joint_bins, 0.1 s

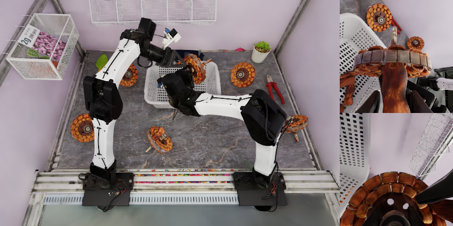R joints 53 110 73 13 68 -82, 407 -27 220, 94 -29 -15, 21 20 96, 31. L joints -20 122 122 -62 57 4, 409 8 257, -5 -88 -48, -60 -36 71, 37. Camera -189 42 872, 51 1 -86, 0 -100 -2

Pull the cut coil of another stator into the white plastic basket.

128 128 128 128 128 128 0 128 130 131 124 128 130 51
